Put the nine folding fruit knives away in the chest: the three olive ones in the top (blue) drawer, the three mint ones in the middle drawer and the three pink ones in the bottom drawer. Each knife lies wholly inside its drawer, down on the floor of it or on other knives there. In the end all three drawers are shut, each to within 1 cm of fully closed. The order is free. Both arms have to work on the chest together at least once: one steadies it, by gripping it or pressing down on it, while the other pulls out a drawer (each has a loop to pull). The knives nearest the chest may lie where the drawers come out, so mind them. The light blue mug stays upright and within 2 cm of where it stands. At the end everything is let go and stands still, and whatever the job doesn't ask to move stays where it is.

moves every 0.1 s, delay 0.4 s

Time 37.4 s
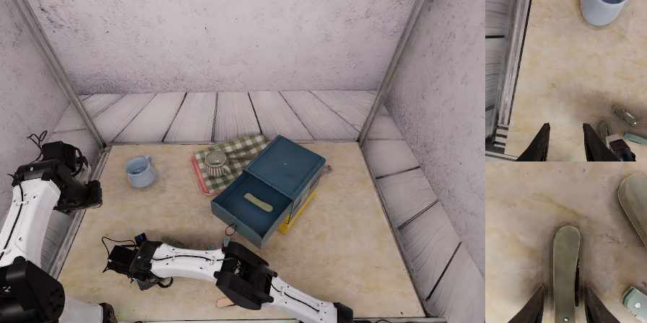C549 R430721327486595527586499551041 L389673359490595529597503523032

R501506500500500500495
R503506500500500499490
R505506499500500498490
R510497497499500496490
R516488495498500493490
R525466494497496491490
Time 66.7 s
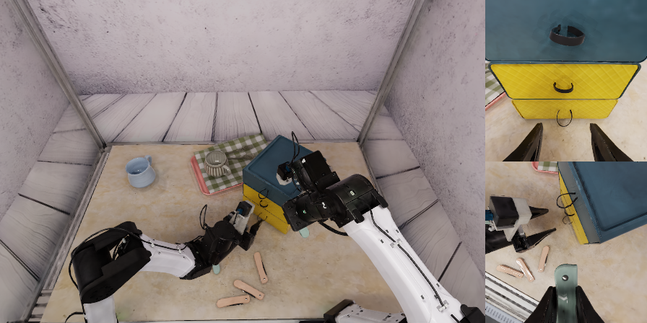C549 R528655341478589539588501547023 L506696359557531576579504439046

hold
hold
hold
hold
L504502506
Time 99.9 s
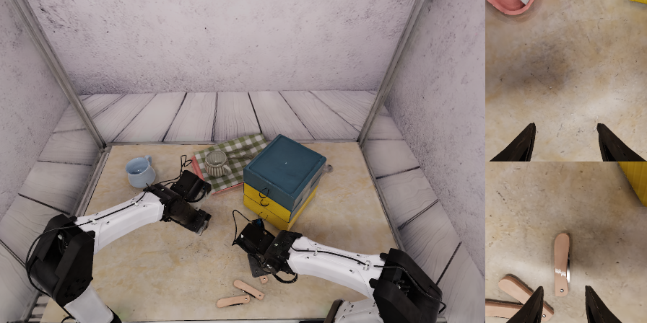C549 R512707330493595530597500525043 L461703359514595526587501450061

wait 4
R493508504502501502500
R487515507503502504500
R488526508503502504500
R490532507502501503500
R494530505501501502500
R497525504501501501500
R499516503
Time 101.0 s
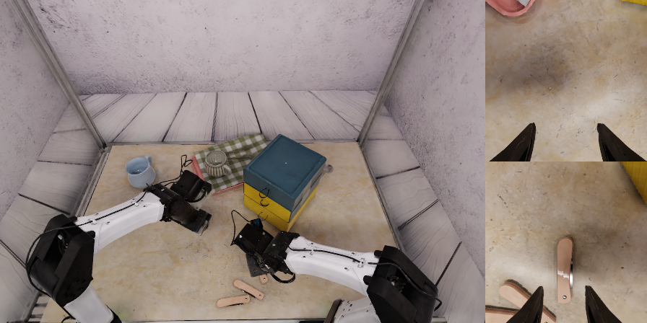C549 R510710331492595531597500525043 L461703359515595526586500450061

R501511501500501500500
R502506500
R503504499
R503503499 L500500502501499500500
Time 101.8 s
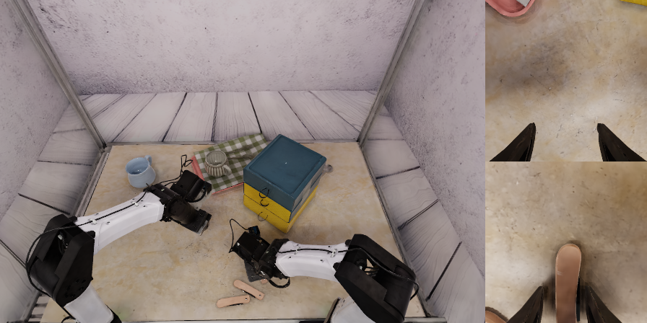C549 R509721331493595530597499525043 L461703359515595526586500450061

R505503497499501499490 L542489520528503487490
R509497494498501497490 L549485519532504484492
R512492490496501495490 L551480520533503481500
R518474483494501494490 L547477518532501479500
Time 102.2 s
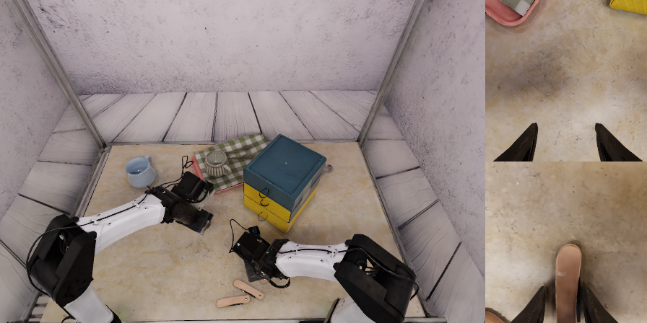C549 R509721332492595530597500525037 L464704360517593531586501448055

R519457479494501495490 L543475516531500478500
R519438477493502502495 L540475513529499477500
R520431473491503509495 L538477511528499477500
R525437469488505513495 L537483510525499478500
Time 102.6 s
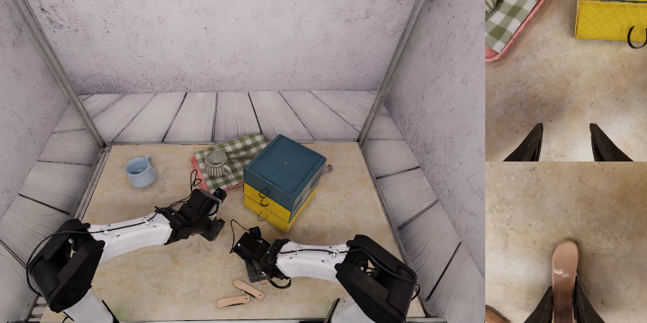C549 R511721330495596529597498525023 L477707360530581550581506442046

R528444467485507515505 L536487508523498479500
R520459475489505512500 L535491506521498479500
R511469483493503510500 L534494504521498479500
R502482491497501507500 L529501502517498482500
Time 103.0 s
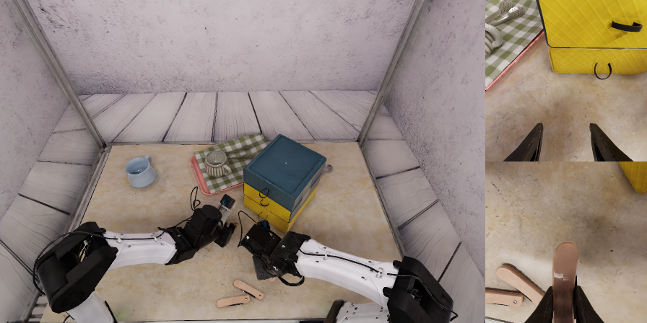C549 R516703326490596527597504522023 L488705360545560566580506440046

R497488497499500505500 L524507500514498485500
R495490499500499504500 L518507502509498490500
R495490499500499504500 L514506505505499494500
R494490499500499504500 L510496508504499495500
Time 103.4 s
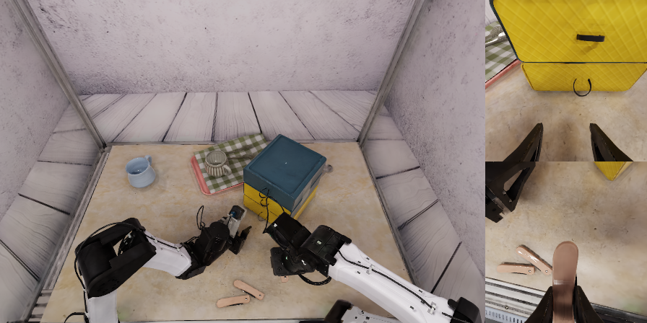C549 R524690322481596522598516513023 L499710359553542574580505440046

R494490499500499504500 L507490508504499495500
R494490499500499504500 L504492506503498496500
R495491500500499504500 L503495505502498497500
R497494499 L502496505502499498500
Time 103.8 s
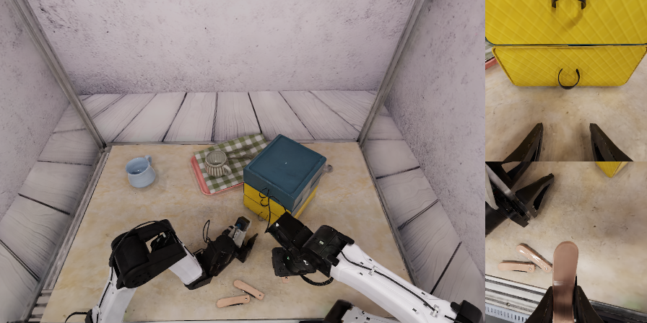C549 R524690321481596521598517512023 L504717358555536575579505439046

R499497499 L503496505502499498500
L502497504
L501499503
hold
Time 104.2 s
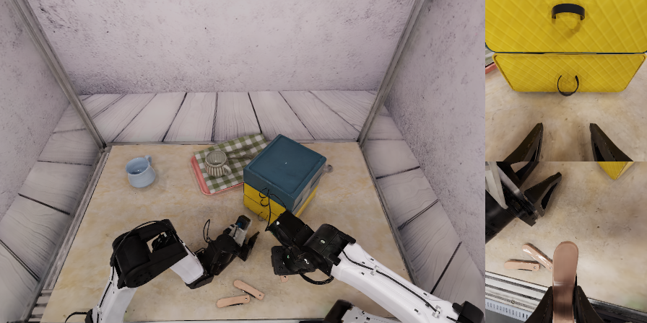C549 R523688321478595521597520513023 L505716359556534576580504440046

hold
hold
hold
hold
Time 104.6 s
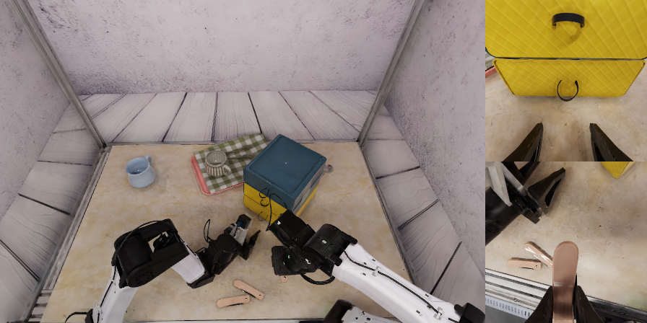C549 R523688321477595521597521513023 L506715360556532577580504440046

hold
L505503506499501501500
L511505512499502502500
L517506519498502502500
L518508524498502503500
L514508522498501503500
L511508518498501504500
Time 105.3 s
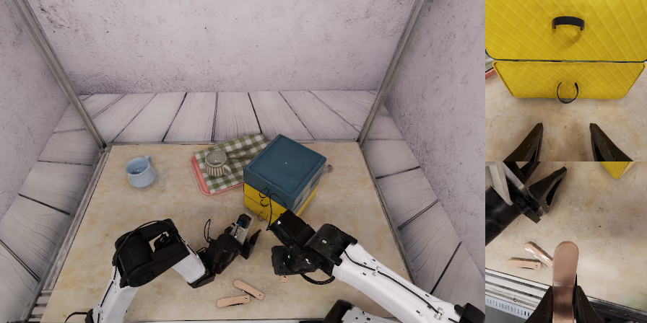C549 R523688321477595521597521513023 L507714360556530577580503440046

L507508510498502504500
L504508507498502503500
L501508503498502503500
L499508502498501503500
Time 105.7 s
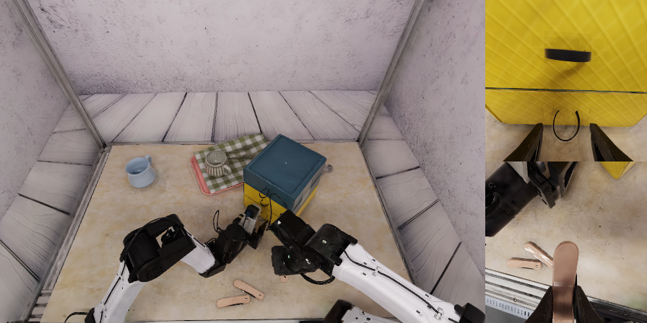C549 R523688321477595521597521513023 L513713369556528578581503441046

L499507500498501503495
L499506500498501502495
L499506501498501502490
L499505501498501502490
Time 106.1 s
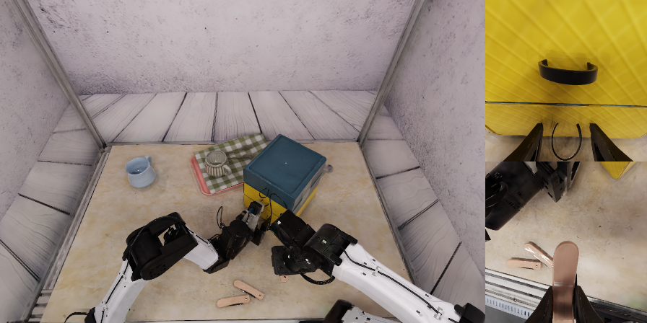C549 R523688321477595521597521513023 L515714371556528578581503441046

L499505500498501502490
L499504500499501501490
L499503500499501501490
L499503500499501501495
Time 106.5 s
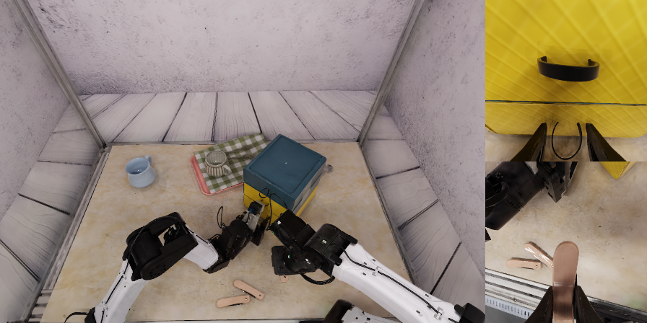C549 R523688321477595521597521513023 L515714371556529578581503441035

L499503500499501501495
L499503500499501501495
L499503500499500501505
L499503500
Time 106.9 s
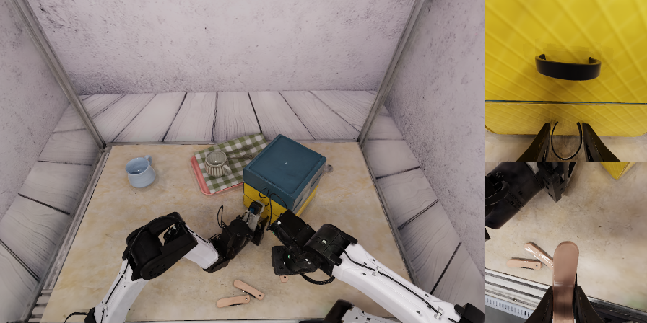C549 R523688321477595521597521513023 L515714371556530577580503440031

L499502500
L499503500
L499503500
L499502500
L499503500
L497501498500500500500
L494499495
L487498486501500499500
L480496478
L472495467501499498500
L469495461
L467494459500497498500
L466494459500496498500
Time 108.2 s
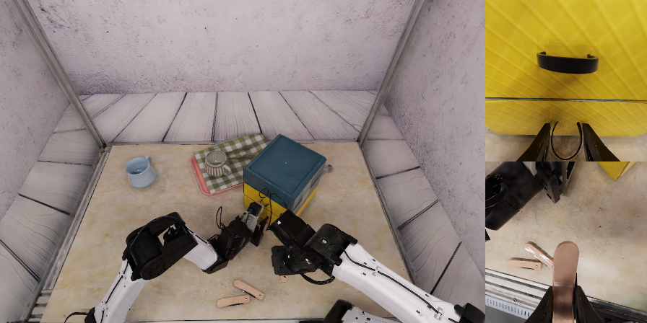C549 R523688321477595521597521513023 L514714370557529577580503440031

L466494459500496498500
L466494459501496498500
L470495462500497499500
L473496466500497499500
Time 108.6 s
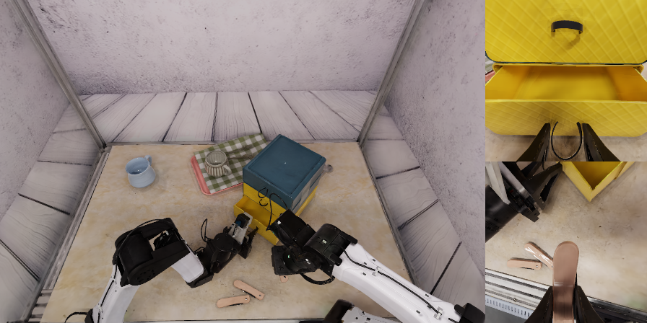C549 R523688321477595521597521513023 L504714359558529576579503439031

L480498475500498500500
L485499480
R500500501501500499500 L491499487500499501500
L493500490
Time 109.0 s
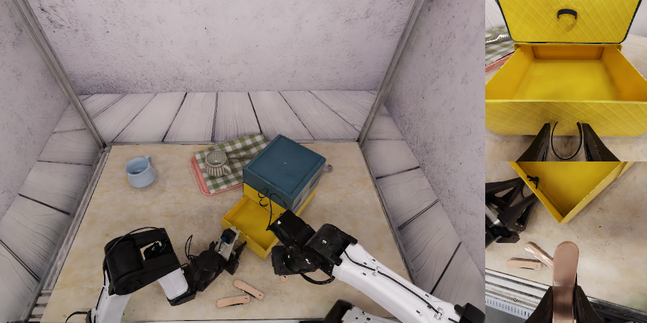C549 R523688321477595521597521513023 L495714347557530576579503439031

R499500509505493495500 L495500492
R497500516508488491500 L495500492
R489501532514476480500 L495500493500499501515
R483503545519466472500 L495499493500498500515
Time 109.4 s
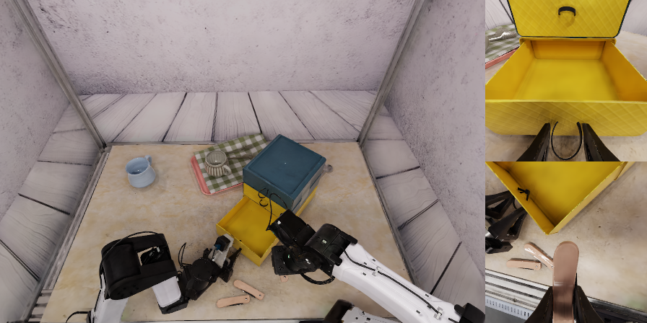C549 R523688321477595521597520513023 L491714342557530576579503439031

R473504561523462466500 L490497489500498499510
R468506572525462463500 L486491487501496497500
R466506571523470469500 L475492483498496499500
R467506566520476474500 L468493482496495500500
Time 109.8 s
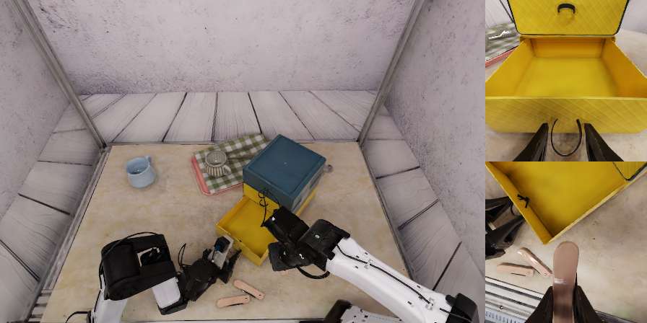C549 R521687327484595526596508527023 L491715341557531576579505439040

R479510544513486484500 L459497488492494504500
R488513525506492491500 L454504493489493508500
R497510508502496495500 L454509500487492510500
R501508501499499497500 L454515504485492513500
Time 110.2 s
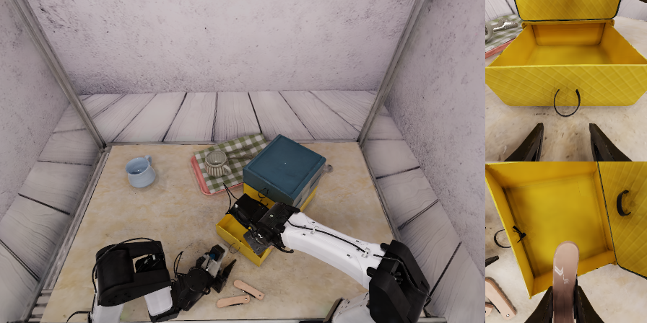C549 R510691346504591542578471555023 L484717335555536576579507440045

R502507499499499497500 L460519507483493515500
R503508498499500497500 L465521506481494516500
R503508498499500497500 L471519508479495516500
R503508498499500497500 L477512511479496515500
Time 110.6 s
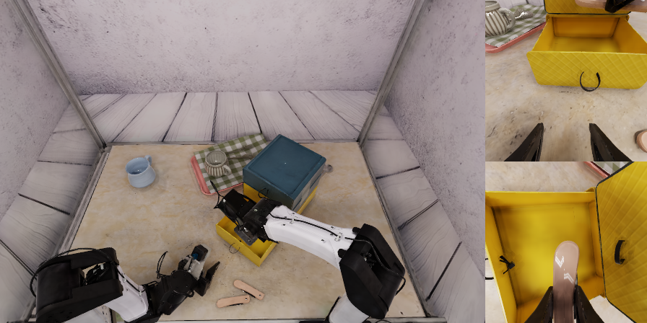C549 R505693354507587549570461559023 L472713333548543576583506445045

R503508498498500497500 L479505512478496513500
R503508498498500497500 L479501510477497513500
R503508498498500497500 L477498507474497512500
R503506498 L475494505473497511500
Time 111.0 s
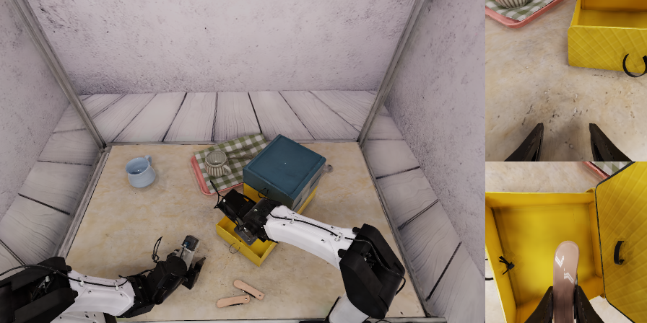C549 R505693354507587550570460559023 L461716337534560572587509452045

R503504498 L474491502470497509500
R502503498 L473489499469496507500
R502503498 L476488499469496505500
R502503498 L478487499470495504500
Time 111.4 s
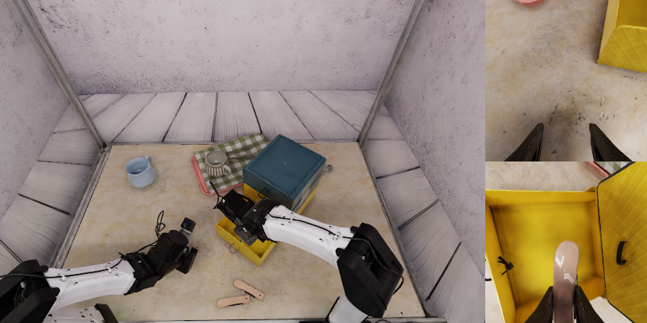C549 R505694354508587549570460559023 L454713343521577560590508457045

R502502498 L486487505480496501500
R502502498 L492488512489497499500
R501501499 L497493507494499499500
L500496505497500499500
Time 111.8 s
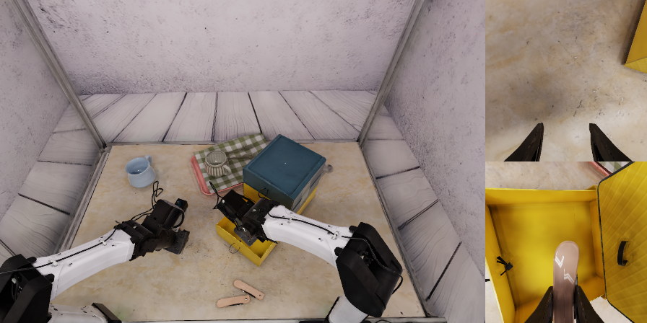C549 R505695354508587549570460559023 L447707349512591541593504464045

L502497503
L502497503
L502497504
L502496505
